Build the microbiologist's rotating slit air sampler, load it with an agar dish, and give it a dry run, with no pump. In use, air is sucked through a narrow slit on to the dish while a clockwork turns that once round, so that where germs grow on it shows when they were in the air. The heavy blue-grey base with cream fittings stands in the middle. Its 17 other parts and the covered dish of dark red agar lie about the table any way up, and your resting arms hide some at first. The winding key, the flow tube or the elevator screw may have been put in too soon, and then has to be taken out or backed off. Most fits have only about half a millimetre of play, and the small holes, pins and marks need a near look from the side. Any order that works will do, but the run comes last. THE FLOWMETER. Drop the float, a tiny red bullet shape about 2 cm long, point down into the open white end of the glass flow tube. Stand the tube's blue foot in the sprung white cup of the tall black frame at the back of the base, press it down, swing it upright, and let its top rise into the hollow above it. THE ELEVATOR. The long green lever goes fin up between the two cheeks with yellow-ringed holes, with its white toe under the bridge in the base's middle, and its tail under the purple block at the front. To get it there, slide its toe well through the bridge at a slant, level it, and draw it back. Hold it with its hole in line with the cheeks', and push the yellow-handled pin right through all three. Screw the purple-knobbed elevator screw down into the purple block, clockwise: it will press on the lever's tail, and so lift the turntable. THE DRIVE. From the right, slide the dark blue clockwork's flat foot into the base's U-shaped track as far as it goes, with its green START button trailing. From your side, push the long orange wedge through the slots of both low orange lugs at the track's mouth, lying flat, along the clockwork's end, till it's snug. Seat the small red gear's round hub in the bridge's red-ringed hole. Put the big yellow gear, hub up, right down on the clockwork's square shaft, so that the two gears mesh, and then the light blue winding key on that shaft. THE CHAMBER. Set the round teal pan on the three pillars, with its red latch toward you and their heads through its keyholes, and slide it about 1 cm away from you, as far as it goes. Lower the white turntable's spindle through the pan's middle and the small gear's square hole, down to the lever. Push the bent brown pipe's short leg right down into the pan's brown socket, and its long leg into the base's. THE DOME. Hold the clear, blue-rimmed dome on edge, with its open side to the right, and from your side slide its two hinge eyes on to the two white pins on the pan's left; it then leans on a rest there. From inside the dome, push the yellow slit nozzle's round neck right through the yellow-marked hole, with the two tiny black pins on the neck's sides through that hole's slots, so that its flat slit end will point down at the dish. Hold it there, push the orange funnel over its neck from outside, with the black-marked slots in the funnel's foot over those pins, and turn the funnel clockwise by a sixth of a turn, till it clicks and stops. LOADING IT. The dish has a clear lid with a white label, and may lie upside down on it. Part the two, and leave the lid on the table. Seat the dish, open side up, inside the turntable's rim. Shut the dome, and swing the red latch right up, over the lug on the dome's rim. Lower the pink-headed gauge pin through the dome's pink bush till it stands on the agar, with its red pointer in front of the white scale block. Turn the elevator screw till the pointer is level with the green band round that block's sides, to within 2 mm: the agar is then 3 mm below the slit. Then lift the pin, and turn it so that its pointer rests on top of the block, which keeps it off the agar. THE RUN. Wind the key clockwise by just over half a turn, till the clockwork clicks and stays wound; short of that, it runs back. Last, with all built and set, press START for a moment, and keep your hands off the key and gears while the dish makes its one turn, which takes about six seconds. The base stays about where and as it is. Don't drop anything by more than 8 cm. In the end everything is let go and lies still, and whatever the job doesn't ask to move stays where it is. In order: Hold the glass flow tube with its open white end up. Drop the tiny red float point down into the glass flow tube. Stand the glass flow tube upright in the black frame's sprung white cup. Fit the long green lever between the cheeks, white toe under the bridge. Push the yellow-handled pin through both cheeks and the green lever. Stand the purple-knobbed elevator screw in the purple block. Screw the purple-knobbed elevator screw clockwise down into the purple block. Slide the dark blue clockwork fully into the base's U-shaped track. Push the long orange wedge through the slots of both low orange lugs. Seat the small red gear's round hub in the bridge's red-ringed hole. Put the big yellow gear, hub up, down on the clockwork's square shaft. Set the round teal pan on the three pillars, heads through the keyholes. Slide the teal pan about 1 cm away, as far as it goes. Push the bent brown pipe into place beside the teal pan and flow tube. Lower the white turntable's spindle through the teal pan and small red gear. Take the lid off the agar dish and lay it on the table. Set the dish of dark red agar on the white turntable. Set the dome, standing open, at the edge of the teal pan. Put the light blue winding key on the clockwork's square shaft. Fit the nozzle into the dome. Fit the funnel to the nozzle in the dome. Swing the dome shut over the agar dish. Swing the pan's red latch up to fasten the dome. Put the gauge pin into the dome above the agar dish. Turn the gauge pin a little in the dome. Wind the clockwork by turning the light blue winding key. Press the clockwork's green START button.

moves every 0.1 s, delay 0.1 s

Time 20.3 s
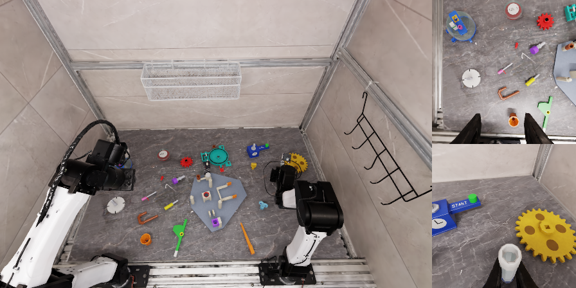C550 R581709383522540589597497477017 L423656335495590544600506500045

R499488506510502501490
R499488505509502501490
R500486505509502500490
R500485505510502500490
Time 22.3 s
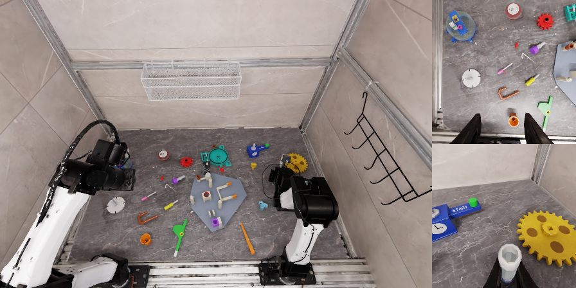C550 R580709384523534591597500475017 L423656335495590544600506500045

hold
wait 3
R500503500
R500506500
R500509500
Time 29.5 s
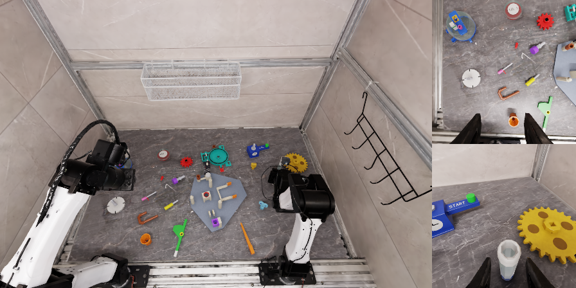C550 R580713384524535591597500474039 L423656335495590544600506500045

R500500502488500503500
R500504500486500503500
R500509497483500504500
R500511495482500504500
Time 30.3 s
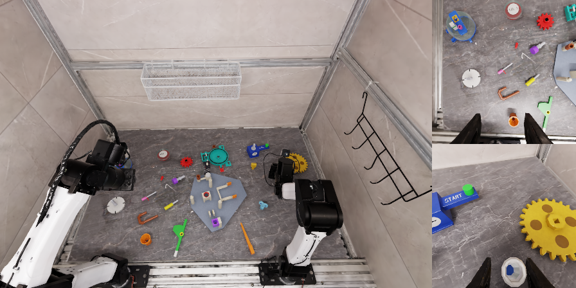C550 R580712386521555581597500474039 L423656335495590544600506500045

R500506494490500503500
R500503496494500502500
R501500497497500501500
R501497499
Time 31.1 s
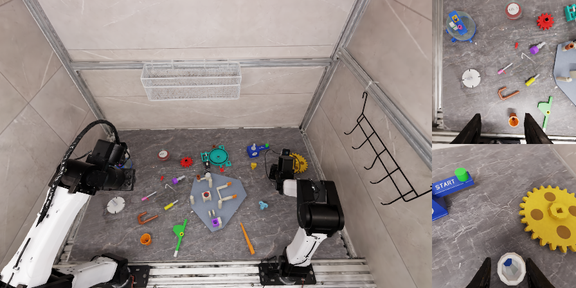C550 R580714384520564574597499475039 L423656335495590544600506500045

hold
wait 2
R500499501
R500499502
R500499502
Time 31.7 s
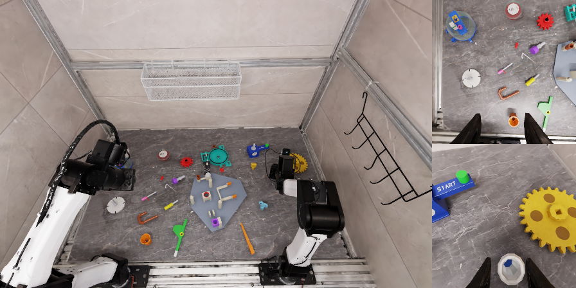C550 R580714384520564574597499475039 L423656335495590544600506500045

hold
hold
hold
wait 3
R500501499500500500469
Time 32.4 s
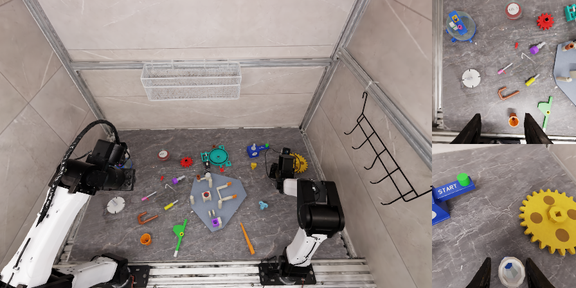C550 R580713385520563575597500475039 L423656335495590544600506500045

R500501500500500500469
R500501500500500500485
R500501499500500500493
R500501499500500500493
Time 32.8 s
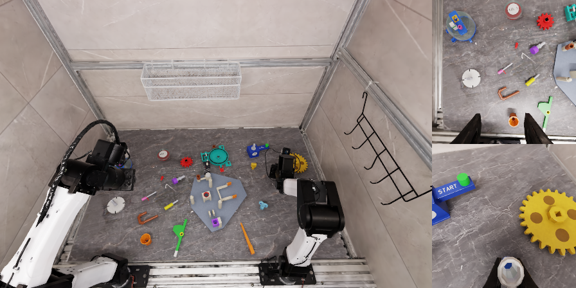C550 R580713385520563575597500475017 L423656335495590544600506500045

R500501500500500500493
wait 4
R497500495496498500490 L505508513500503499483
R494498490492495501490 L510516527500506498483
R476485484494484501490 L513532540495508498491
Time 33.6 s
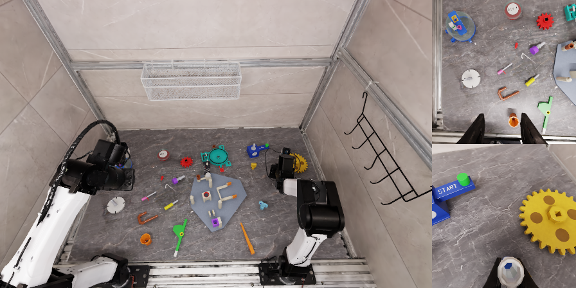C550 R580713384520564574597500475017 L423657336496590543600505498033

R459473481497474500490 L513543547492508498500
R443470470499465500490 L513551549488508499500
R432479457497460500490 L512555548487509499500
R426491448494457500490 L512555547486509499500
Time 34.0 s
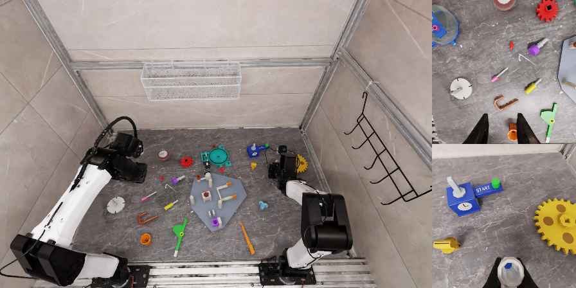C550 R570703380503563577600500496017 L427673349498595530599505491029

R426495445493456500490 L511553547486508498500
R428492446494456500490 L511549547486508498500
R429490446495456500490 L510547545486508498500
R429488446496456500490 L510545551490506498500
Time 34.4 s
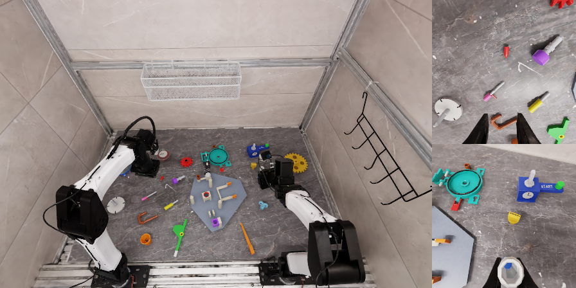C550 R549696366472564571593500537017 L430694363498599511598504483029

R430488446496456499490 L510543556494505497500
R431484447497457500490 L506537536495503498500
R432477450499457500490 L501532513495501499500
R434474451500457501490 L498517497495500499500
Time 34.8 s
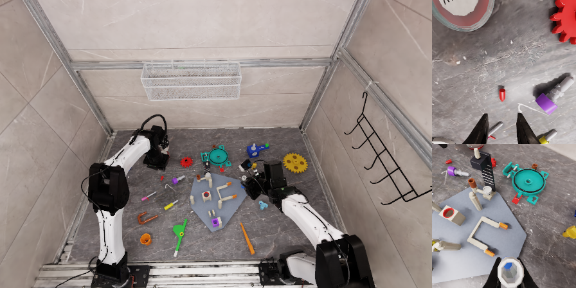C550 R527692352445566552569501572017 L434710378499600503597502478029

R435474451500457501490 L498508497497500499500
R439477455499461501490 L498505498
R442481459498464500490 L498505498
R454487468498472500490 L498505498
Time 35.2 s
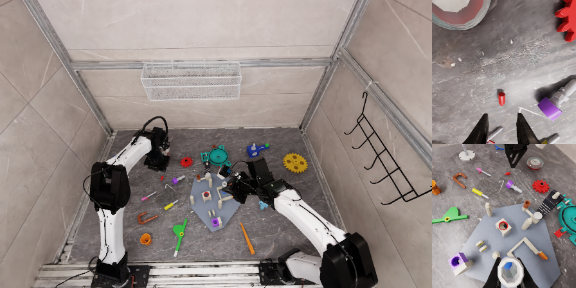C550 R505681340428564528534498594017 L434711378499600502597502477029

R464489476498478500490 L498505497497500499500
R480495483498487500490 L498504498
R490499488498492500490 L498502498
R496502491497495500490 L499501498
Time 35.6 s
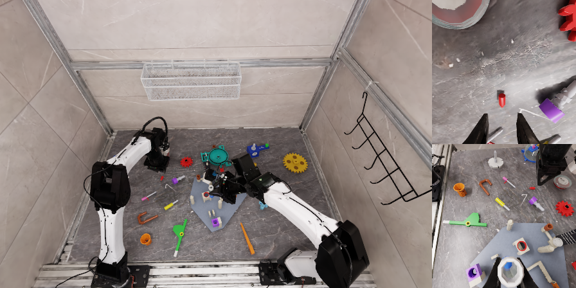C550 R495678335424563514516497599017 L433713378499600501597501477029

R497502492497496500490 L500499499
R497502492497496500490 L500498499
R497502493497496500490 L500498500
R497501494498496500490 L500498501
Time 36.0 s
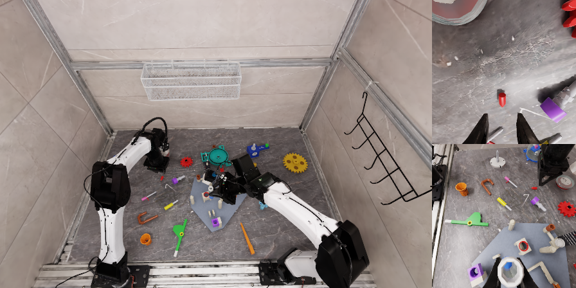C550 R494678334424564512514498599017 L433713377500600499597500477029

R498500496498497500490 L500498501
R498499498
hold
hold
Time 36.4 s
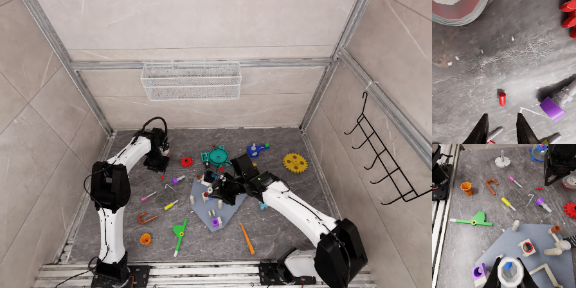C550 R494678333423564509511500599017 L433713378500600500597500477029

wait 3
L499507499
L499514498500498500500
L499514498
L499516499
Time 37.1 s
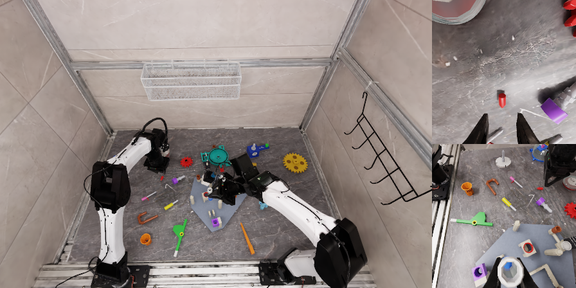C550 R494678333423564509511500599017 L433714377500600499597500477029

L499515501
L499517501
L499516500
L499515501
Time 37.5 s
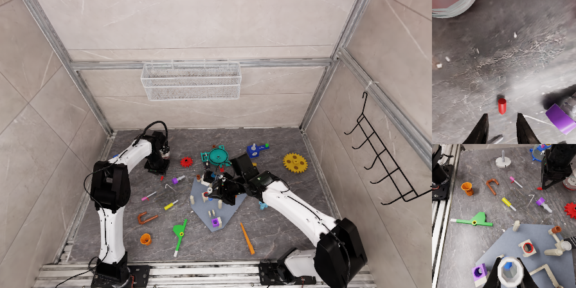C550 R494678333423564509511500599017 L433718377500600499597500477029

L500515501
L500516500
L500516500
L499513499
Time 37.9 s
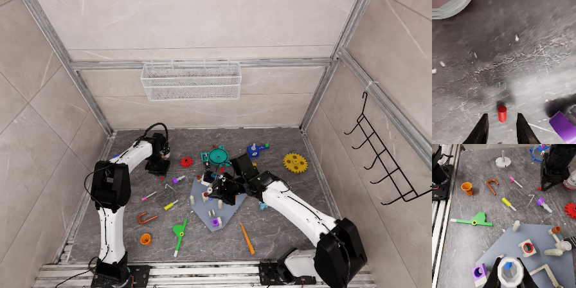C550 R494678333423564509511500599017 L433720377500600500597500478029

L499510500
L499508500
L499507499
L499507499
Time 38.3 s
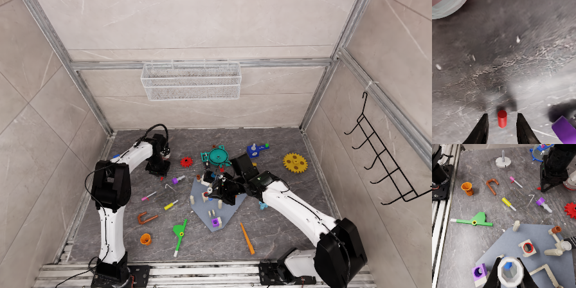C550 R494678333423564509511500599017 L433721377500600500597500478029

L499507498
L499506498
L500504499
hold
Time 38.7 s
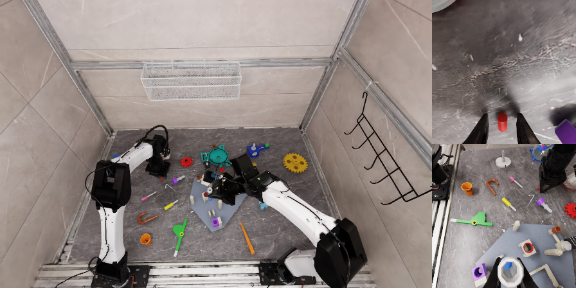C550 R494678333423564509511500599017 L433723377500600499598500478029

hold
hold
hold
L500499500500500500471
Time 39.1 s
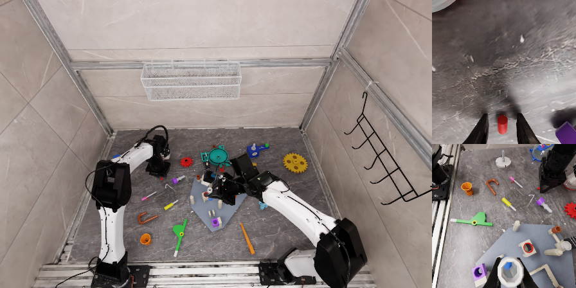C550 R494678333423564509511500599017 L433723377500600500598500479029

L500500500500500500471
L500500500500500500490
L500500499499500500491
L500500499499500500491
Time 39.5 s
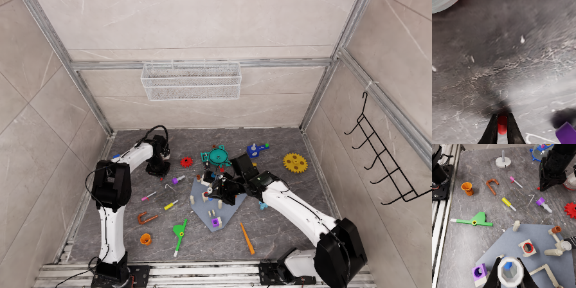C550 R494678333423564509511500599017 L433723377500600500598500479009

L500500499499500500491
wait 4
L507490508504500496491
L514480517508501492491
L530462516518503482491
L543445513527505473491
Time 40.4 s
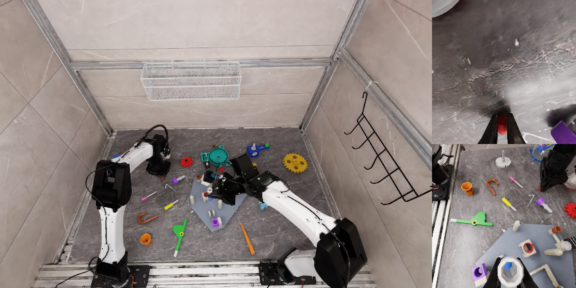C550 R494678333423564509511500599017 L434722378503600501598497479009

L550431497534509466491
L556417492539512462491
L557415490542515460491
L558418489542518460491
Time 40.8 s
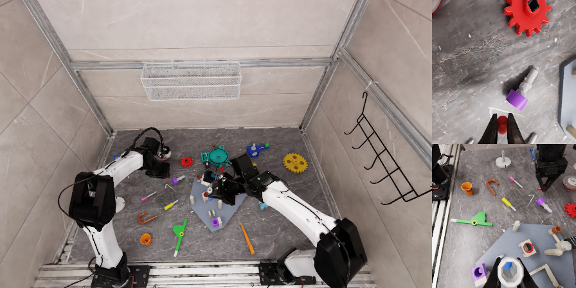C550 R494678333423564509511500599017 L444709371532593521593474473009

L557422484542522461491
L556422481542525462491
L553420477543527463491
L551417473545529464491
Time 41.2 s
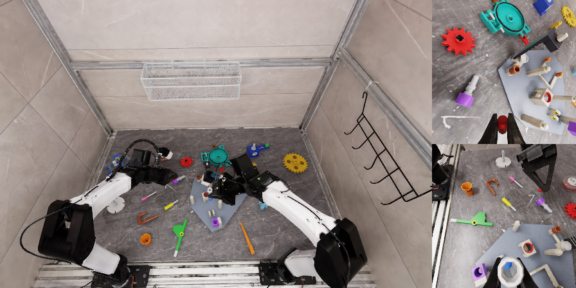C550 R494678333423564509511500599017 L457694362565567537574456449009

L548418467546531466491
L545419462546533468491
L542423458546534471491
L539426453546535473491
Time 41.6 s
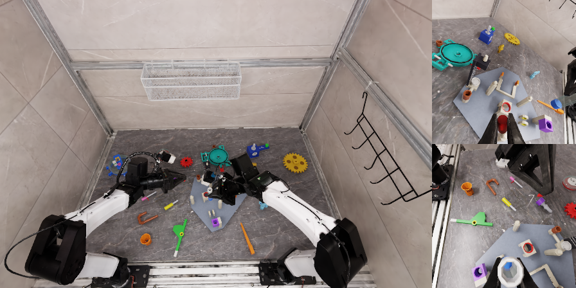C550 R494678333423564509511500599017 L470680352589532532543458420009

L536437452543534476491
L533448453539532480491
L527463461531526485491
L521470468526520488491
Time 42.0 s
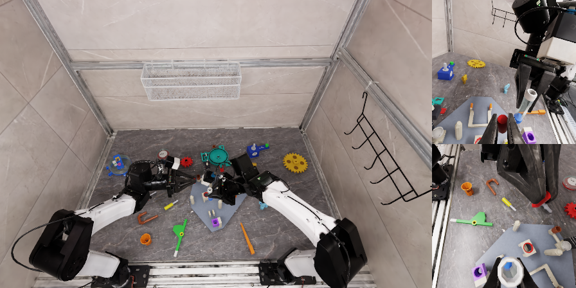C550 R494678333423564509511500599017 L482668341600506508509479403009

L517475477521514491491
L516477483518510493491
L514478488515507494491
L513478490513504494491
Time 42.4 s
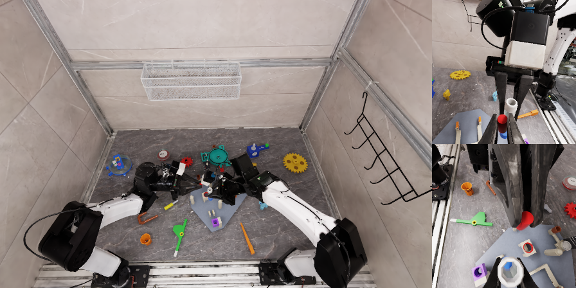C550 R494678333423564509511500599017 L487666335600500494494489401009

L509481492512503495491
L507483493511502495491
L506482496511501495491
L505483496510501495491
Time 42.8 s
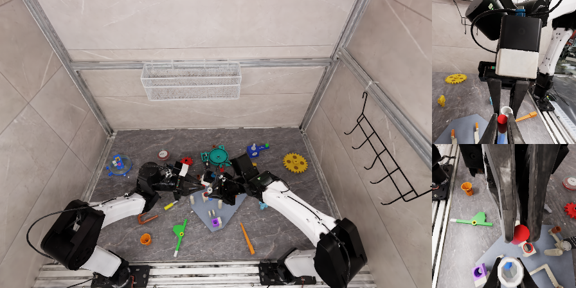C550 R494678333423564509511500599017 L490665334600499491491491401009

L505483496510500495491
L505483496510500495491
L505483496510500496491
L504483497510500496491
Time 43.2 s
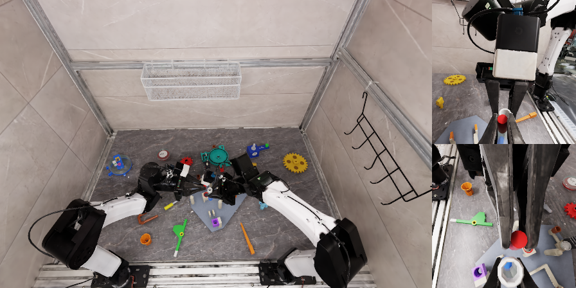C550 R494678333423564509511500599017 L491665333599499490490492401009

L504483498509499496491
L504484498509499496491
L504485497509499496491
L504485498509500496491
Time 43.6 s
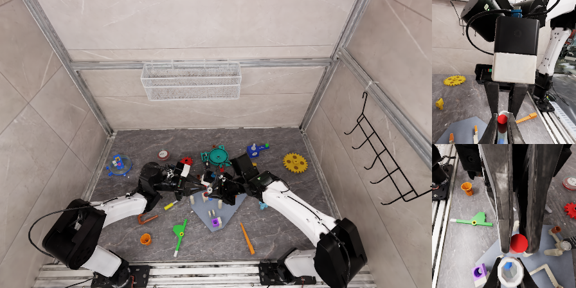C550 R494678333423564509511500599017 L491665333599499490490492401009

L503485498508500496491
L502485499508499496491
L503487498508499496491
L503489498507499497491
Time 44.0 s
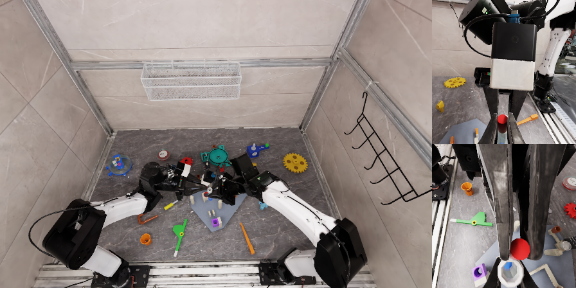C550 R494678333423564509511500599017 L492664333599498490489495401009

L502491498505500498491
L501492499504500498491
L501492499504500498491
L502493499503500498491
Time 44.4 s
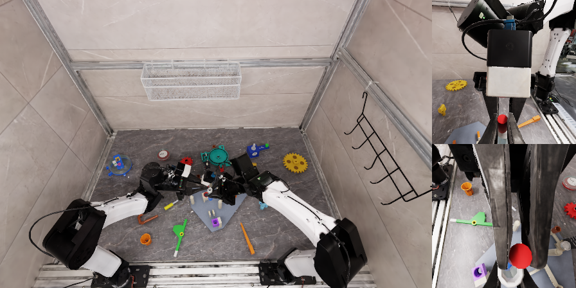C550 R494678333423564509511500599017 L493663333599497490490497401009

L502494499503500499491
L502495499
L501496500
L501497499
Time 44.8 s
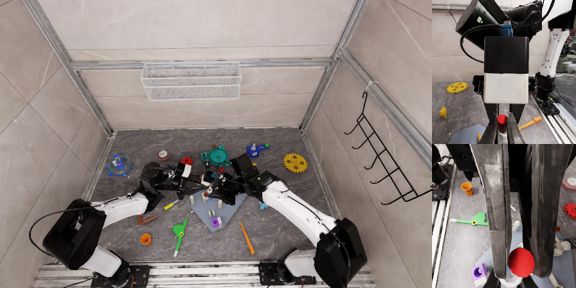C550 R494678333423564509511500599017 L493662332599497489489500401009

L502498499
L502498499
L502498500
L502498500
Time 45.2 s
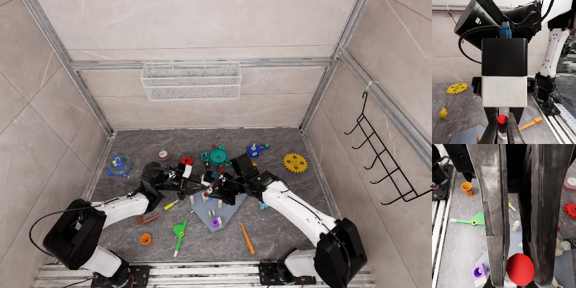C550 R494678333423564509511500599017 L494661332599497489489501401009

L503499500
L504500499
L503500499
hold
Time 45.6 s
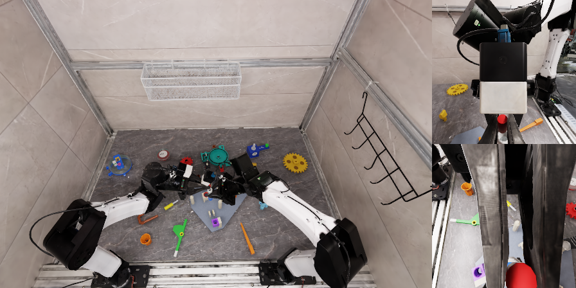C550 R494678333423564509511500599017 L495661332599496489489501401009

hold
hold
L499501500
L499502499
L498505499500500501491
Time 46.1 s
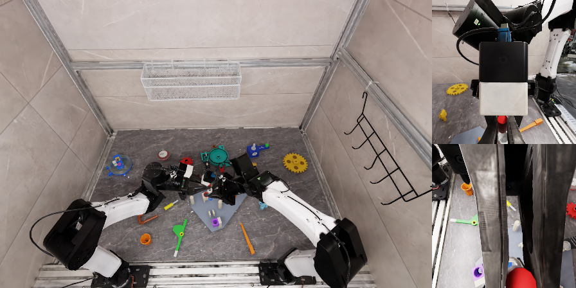C550 R494678333423564509511500599017 L495661332599497489489501401009

L498508499
L498509498500500502491
L499511498
L499513498
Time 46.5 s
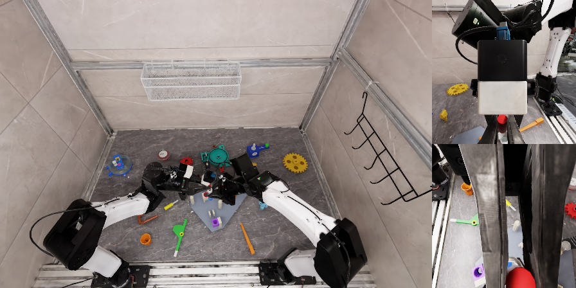C550 R494678333423564509511500599017 L495661332599497489490502401009

L498511498
L498511498
L498511498
L498511498
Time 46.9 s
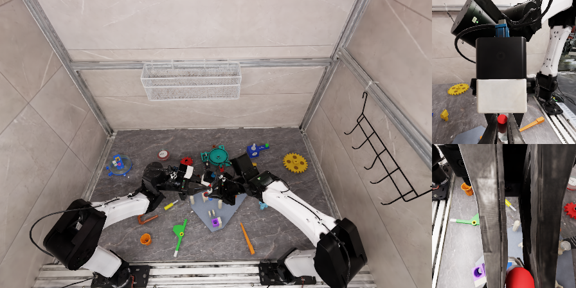C550 R494678333423564509511500599017 L495662332599497489490503401009

L498511498
L498511498497500501491
L499509499
L500505499
hold
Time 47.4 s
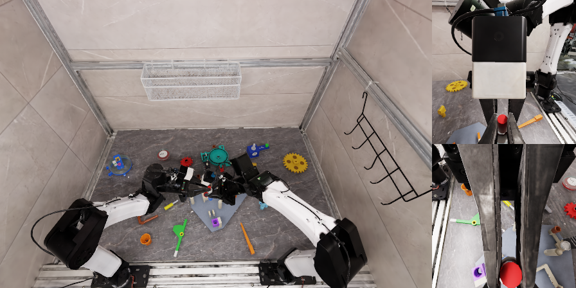C550 R494678333423564509511500599017 L495664331599498490490501401009

hold
hold
hold
hold
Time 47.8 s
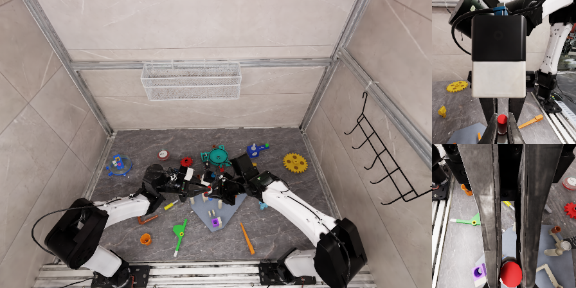C550 R494678333423564509511500599017 L495664331599498490490501401009

L500500500500500501524
L500500500500500501524
L500500500500500501518
hold
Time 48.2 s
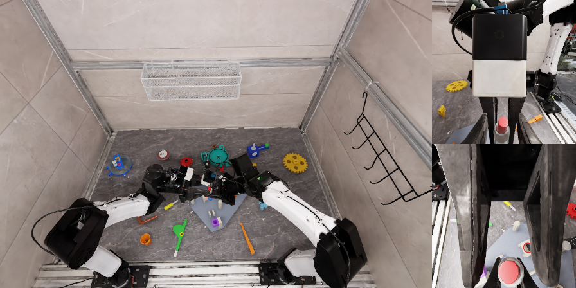C550 R494678333423564509511500599017 L495665331599498490490500401031

hold
L500498500
L500497500
L500496500
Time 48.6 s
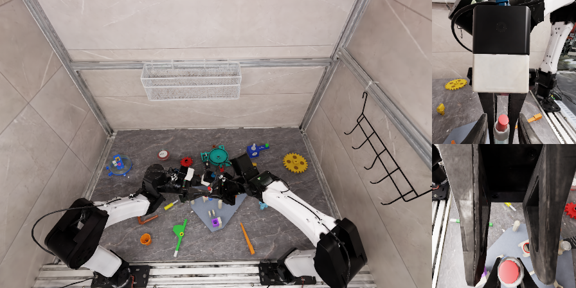C550 R494678333423564509511500599017 L495666331599499490490499401032

L500496500
L500495500
L500495500
L500495500
L500496500
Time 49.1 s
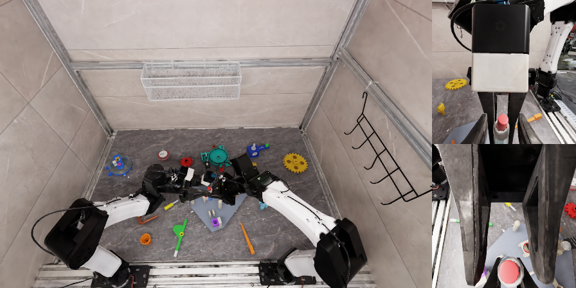C550 R494678333423564509511500599017 L495665331599499490490500401032

L500497500
hold
hold
hold
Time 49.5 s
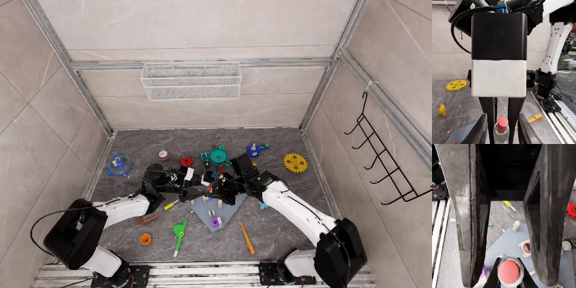C550 R494678333423564509511500599017 L495665331599499490490501401032

hold
L500500502500500500492
L499499504500500500492
L499500504500500500490
L500502502499500500494
L500504501
